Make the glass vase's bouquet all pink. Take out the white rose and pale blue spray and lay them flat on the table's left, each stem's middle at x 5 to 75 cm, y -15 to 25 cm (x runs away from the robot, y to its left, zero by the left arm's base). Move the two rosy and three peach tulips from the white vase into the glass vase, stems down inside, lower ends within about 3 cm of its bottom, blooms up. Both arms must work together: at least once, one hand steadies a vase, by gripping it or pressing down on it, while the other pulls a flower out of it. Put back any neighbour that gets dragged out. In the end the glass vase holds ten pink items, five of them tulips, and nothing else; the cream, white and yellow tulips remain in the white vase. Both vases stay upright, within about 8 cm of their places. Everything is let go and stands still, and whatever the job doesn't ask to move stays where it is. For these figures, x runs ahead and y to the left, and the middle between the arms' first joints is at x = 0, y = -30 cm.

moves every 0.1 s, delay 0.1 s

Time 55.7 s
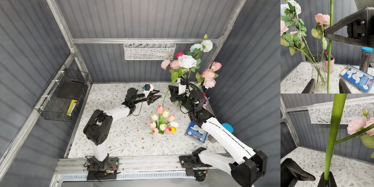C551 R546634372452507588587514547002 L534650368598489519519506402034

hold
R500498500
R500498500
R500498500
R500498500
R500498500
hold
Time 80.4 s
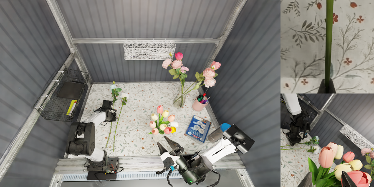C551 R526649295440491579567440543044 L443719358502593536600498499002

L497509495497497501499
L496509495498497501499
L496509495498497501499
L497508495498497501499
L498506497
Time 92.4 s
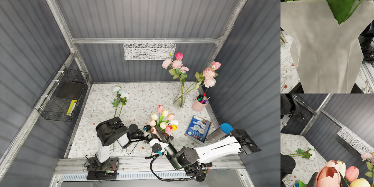C551 R515641307445486582570439537026 L532702320599511508508501400061

R500452490503509497490 L498507499498500503490
R499452490501507496490 L498507499498500502490
R500449493499506496490 L498507498498500502490
R501447494498505497490 L498507498498500503490
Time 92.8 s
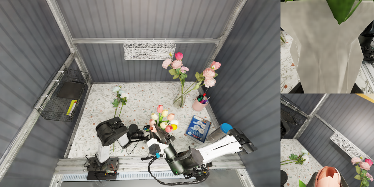C551 R514623304450484585574441532026 L532702320599511508508501400061

R502447497497505497490 L498508498498500503490
R502449497497504497490 L498507499498500503490
R504449500496504497490 L498506499
R507447501495504499490 L498506499498500502490
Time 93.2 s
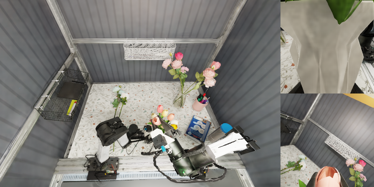C551 R516602304455484588580449532026 L532702320599511508508501400061

R509444504497503499490 L498506498
R509442504499501499490 L498507498498500503490
R509445505505499499490 L498507498498500503490
R509447505510497499490 L498507498498500502490
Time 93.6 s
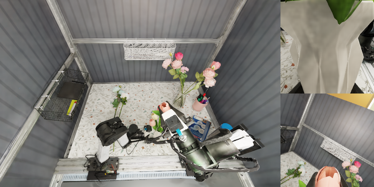C551 R522579306458484589586460533026 L532702320599511508508501400061

R510453508517495498490 L498506499
R512454512523493498490 L498506499
R518463522521496499490 L498506498
R524469529517497501490 L498506498498500502490
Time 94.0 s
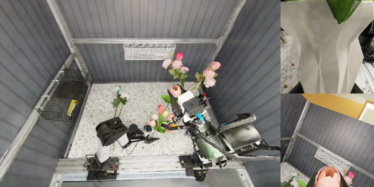C551 R528565312459470586587458527026 L532702320599511508508501400061

R523486537509501502490 L498506498
R517502540503503501490 L498506499
R507523547496505500490 L498506499
R500536553492506499490 L498506499
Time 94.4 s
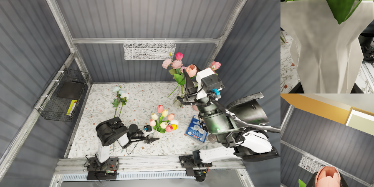C551 R542560328471462588592464514026 L532702320599511508508501400061

R496544560490505498490 L498506498498500502490
R495547563489503498490 L498506498498500502490
R497543567489501499490 L498506498
R499541570490499499490 L498506499
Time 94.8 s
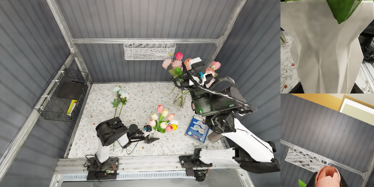C551 R547571350485469594594465504026 L532702320599511508508501400061

R505539572489499499490 L498506499
R511537571489499500490 L498506498
R516534567488501501490 L498506498498500502490
R521529562488502503490 L498507498498500502490
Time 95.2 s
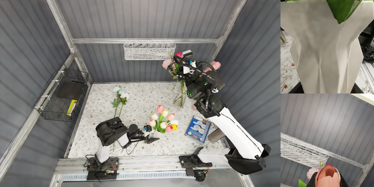C551 R553581372491479597593464501026 L532702320599511508508501400061

R520517544492504503490 L498506499498500502490
R518509530495505502490 L498506499
R509503513498503501490 L498506498498500502490
R504498505 L498506498
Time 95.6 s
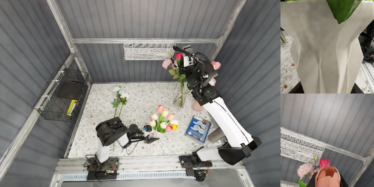C551 R561588388498488599594465498026 L532702320599511508508501400061

R502499501 L498506498
R502498501 L498506499
L498506499
L498506498498500502490
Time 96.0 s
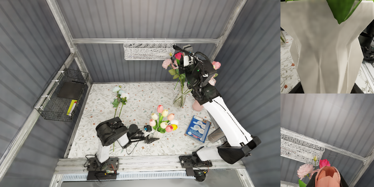C551 R561588388498487599594465498026 L532702320599511508508501400061

L498506498
R501502501 L498506498498500502490
R500502501 L498506499
L498506499
L498506499498500502490
L498506498
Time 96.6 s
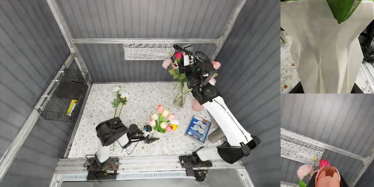C551 R561588388498487599594466498026 L532702320599511508508501400061

L498506498
L498506498
R502508508495500496490 L498506498
R505517517489501492490 L498506498498500502490
R516518536484505488490 L498506499
R523519549481507485490 L498506499
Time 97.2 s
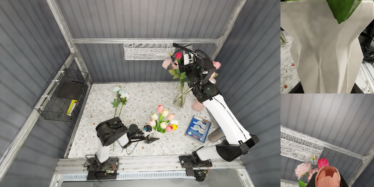C551 R564589393501494600593462497026 L532702320599511508508501400061

R527510553487508488490 L498506498498500502490
R526506549492507493490 L498506498
R518507532500504498490 L498506498498500502490
R511505518506502502490 L498507499498500502490
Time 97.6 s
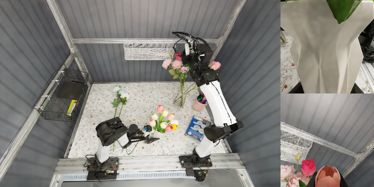C551 R574590410512502599589456490026 L532702320599511508508501400061

R504519506507500502490 L498506498
R500522498508499502490 L498506498
R501524490509499502490 L498506498
R502520487511499502490 L498506499498500502490
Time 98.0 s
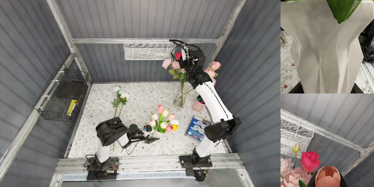C551 R574606414513506599588454491026 L532702320599511508508501400061

R503521487511499502490 L498506499
R503524488511499503490 L498506498
R503526489510499502490 L498506498
R504527489509499502490 L498506498
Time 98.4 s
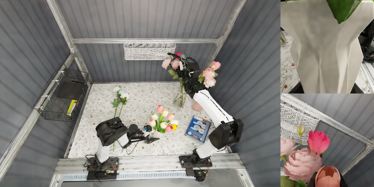C551 R575624412513506599588454491026 L532702320599511508508501400061

R504524489509499502490 L498506498498500502490
R505524488508499501490 L498506498
R505520489507499501490 L498506498
R504517489507499500490 L498506499
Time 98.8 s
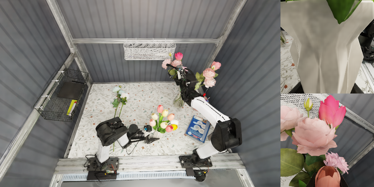C551 R576641410513508599589454492026 L532702320599511508508501400061

R503510490505499500490 L498506499
R502507491503499499490 L498506499
R501497493504499500490 L498506498
R501492494504499500490 L498506498
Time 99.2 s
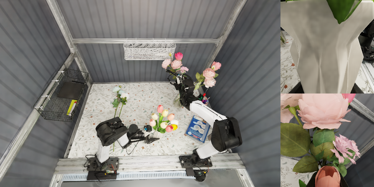C551 R576648408513509599588454493026 L532702320599511508508501400061

R501490494504499500490 L498506498
R501490494504499500490 L498506499
R501490494504499500490 L498506498
R501490494504499500490 L498506498498500502490
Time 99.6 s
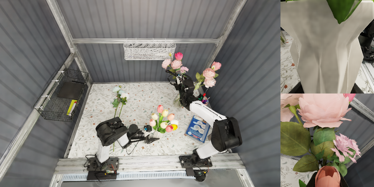C551 R576648408513508599589454492026 L532702320599511508508501400061

R501491495504499500490 L498506498
R501494497 L498506499
R500498499 L498506499
L498506499
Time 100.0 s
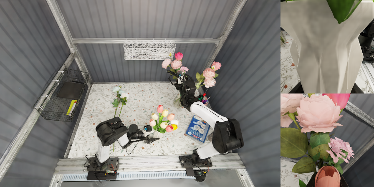C551 R577645407512504599589455491026 L532702320599511508508501400061

L498506498
L498507498498500502490
R500501500499501499515 L498506498
R500501500499501499515 L498506499
R500501500499501499513 L498506499
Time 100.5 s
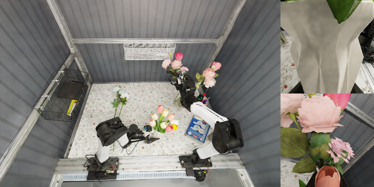C551 R577645407512504599588454492039 L532702320599511508508501400061

L498506498
L498506498498500502490
L498506498
R502504495498502501500 L498507499498500502490
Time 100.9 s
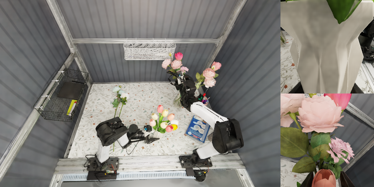C551 R577645407512504599588454492040 L532702320599511508508501400061

R504507489496503501500 L498506499
R503508471493505503500 L498506499
R499509455491505505500 L498506498498500502490
R490505441490505509500 L498506498
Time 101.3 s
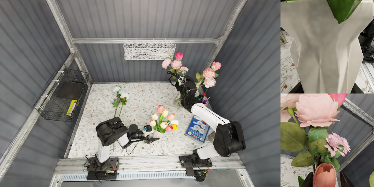C551 R577645400515508599588454490040 L532702320599511508508501400061

R486502434489505512500 L498506498
R481501434488504514500 L498506499
R479504435487504514500 L498506499
R475504438487503513500 L498506498
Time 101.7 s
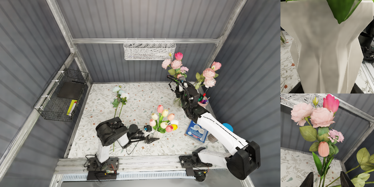C551 R568639378512514598594467493040 L532702320599511508508501400061

R473499440488503513500 L498506498498500502490
R473492442491502512500 L498506498
R474490442493502512500 L498506499
R473492443494502510500 L498506499
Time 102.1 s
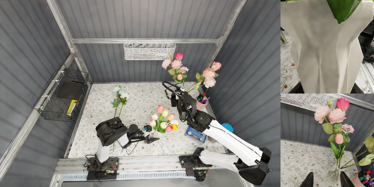C551 R554634359502522597598480502040 L532702320599511508508501400061

R472493444495501509500 L498506498498500502490
R471496446497500507500 L498506498
R470500447499499506500 L498506498498500502490
R471505446501498505500 L498506499
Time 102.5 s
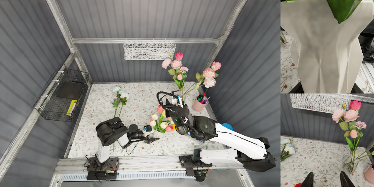C551 R538629339489525596599493513040 L532702320599511508508501400061

R471505446503497505500 L498506499
R474511446505496505500 L498506499
R476516447506494505500 L498506498498500502490
R483525452506494504500 L498506498
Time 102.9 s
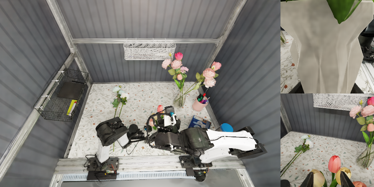C551 R524633318475524594597499526040 L532702320599511508508501400061

R488529456507493503500 L498506498
R495528469506495500500 L498506499
R498527479506495495500 L498506499
R502515491506498495500 L498506499498500502490
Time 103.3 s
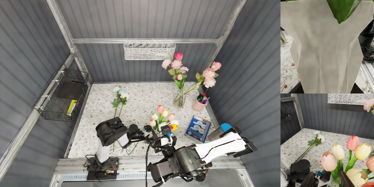C551 R520642305466522591594502535040 L532702320599511508508501400061

R503506498506500496500 L498506498
R503500500506501497500 L498506498
R503500501506501496500 L498506498
R502500501506501495500 L498506498
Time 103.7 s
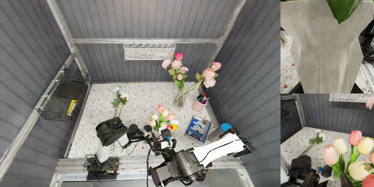C551 R520644304465522591594503535040 L532702320599511508508501400061

R502500501506500494500 L498506499
R501500500505500495500 L498506499
R502499500504500496500 L498506499498500502490
R501500500503500497500 L498506498
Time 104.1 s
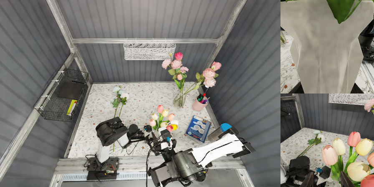C551 R520644304466519592594498535040 L532702320599511508508501400061

L498506498
L498506498
L498506498
L498507498498500502490
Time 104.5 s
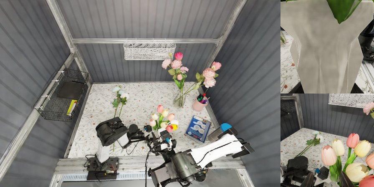C551 R520644305467518592594496535040 L532702320599511508508501400061

R496503502499500501506 L498506499498500502490
R491504504498501501506 L498506499
R486506511498501502506 L498506498
R484506517498502502500 L498506498
R484504522498501502500 L498506498498500502490
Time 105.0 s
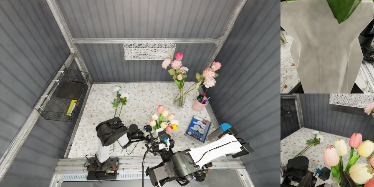C551 R518647307469518593594493533047 L532702320599511508508501400061

R483498522497498504500 L498506499
R485497523497497505500 L498506499498500502490
R487496523497497506500 L498506498
R490497519497498505500 L498506498
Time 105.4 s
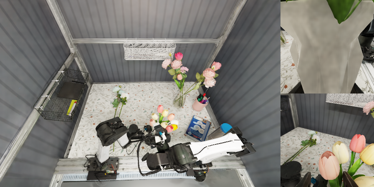C551 R517649316472518594595492530047 L532702320599511508508501400061

R494499514497499505500 L498506498
R495498507497498505500 L498506499
R496497503497498505500 L498506499
R496496501497497505500 L498506498498500502490
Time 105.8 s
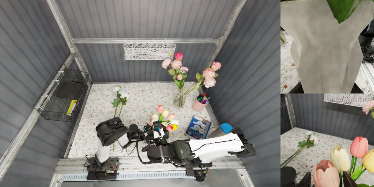C551 R517650319474518595595491528047 L532702320599511508508501400061

R496495501497497505500 L498506498
R496495501497497506500 L498506498
R496496501497497506500 L498506499
R497497501498498505500 L498506498498500502490
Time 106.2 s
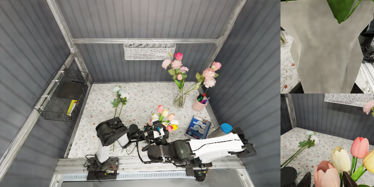C551 R517649319472518594595493529047 L532702320599511508508501400061

R497498500499498503500 L498506498498500502490
R497500500 L498506498
L498506499
L498507499498500502490
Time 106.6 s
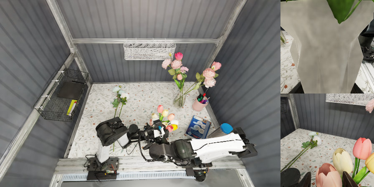C551 R516649319470519594595496531047 L532702320599511508508501400061

L498506499
L498506498498500502490
L498506498
R501500500500501500460 L498506498
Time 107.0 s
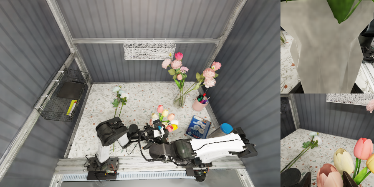C551 R515649319470519593595496531047 L532702320599511508508501400061

R501500500500501500460 L498506499
R500500499500500500472 L498506499498500502490
R500500499500500500473 L498507498498500502490
R500500499500500500473 L498506498498500502490
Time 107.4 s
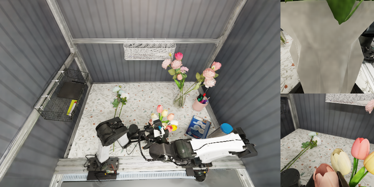C551 R516649319470518594595496531028 L532702320599511508508501400061

R500500500500500500473 L498506498498500502490
R503496500503500491490 L498506499
R505492500506500483490 L498506498
R505479499506502486490 L498506498
R505469498506503489490 L498506498
R505461496507504490490 L498506498
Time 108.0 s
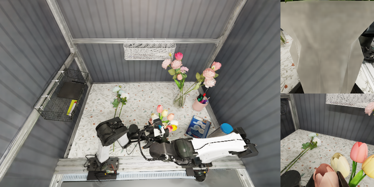C551 R515643319470518594595495531028 L532702320599511508508501400061

R505459495507504490490 L498506498
R505454495506503492490 L498506498
R506451495506502493490 L498506498
R508448495505501494490 L498506498
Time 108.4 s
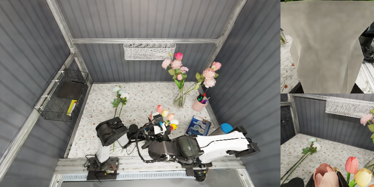C551 R515628317471516594595493530028 L532702320599511508508501400061

R508446495505500495490 L498506498
R510444495505500496490 L498506498
R512444496505500497490 L498506498
R514442497505501498490 L498506498
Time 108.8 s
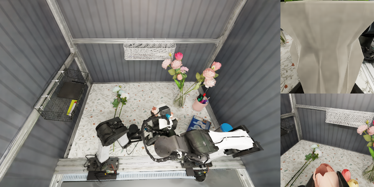C551 R517608315468513594595498532028 L532702320599511508508501400061

R516441498505501499490 L498506498
R515440498504500502490 L498506498
R514439497504499505490 L498506498
R510445503504497507490 L498506498
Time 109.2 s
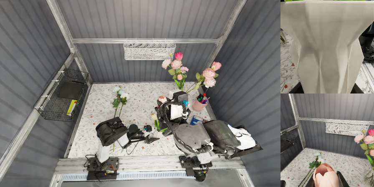C551 R523586315466508594594508533028 L532702320599511508508501400061

R507451509504497508490 L498506498
R502463526505497507490 L498506498
R501467540505496507490 L498506498
R502474555506498506490 L498506498
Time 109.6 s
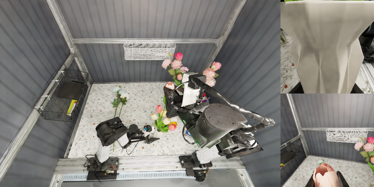C551 R527574323468502595594515531028 L532702320599511508508501400061

R500478560506497506490 L498506498
R502479564506497507490 L498506498
R501479565506498508490 L498506497
R501481565507498507490 L498506497
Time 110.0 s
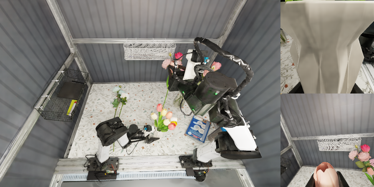C551 R535569347477497597595520523028 L532702320599511509509500400061

R500484563507498507490 L498506497
R504492551506499505490 L498506497
R508497538505499504490 L498506497
R513510511502500500490 L498506497
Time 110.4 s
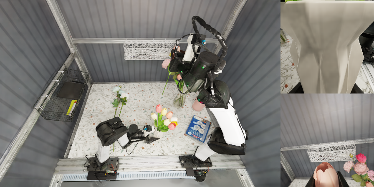C551 R540569366484494599596522517028 L532702320599511509509500400061

R517520490500501497490 L498506497
R522527462497500494490 L498506497
R524527445497500492490 L498506497
R520523440497498491490 L498506497
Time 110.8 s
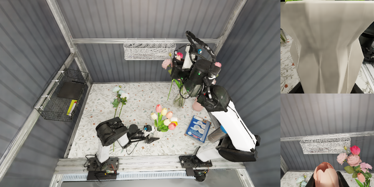C551 R544581359483502599597515516028 L532702320599511509509500400061

R516527446496497487490 L498506497
R509522466496497486490 L498506497
R503519482496496485490 L498506497
R503508499498500489490 L498506497
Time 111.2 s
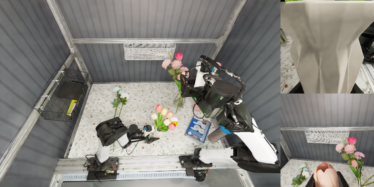C551 R549586344477506597597509522028 L532702320599511509509500400061

R504499507500502494490 L498506497
R503494506501502497490 L498506497
R501494504 L498506497
R498496502 L498506497
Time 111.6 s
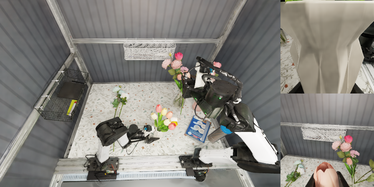C551 R551587345480509598598504520028 L532702320599511509509500400061

R497497502 L498506497
R497497501 L498506497
R497497501 L498506497
R497497501 L498506497
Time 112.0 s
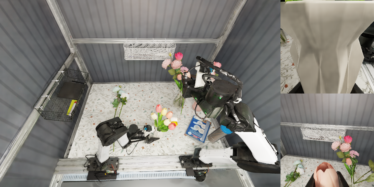C551 R551587345480509598598503520028 L532702320599511509509500400061

R498497501 L498506497
R499497500 L498506497
L498506497
L498506497
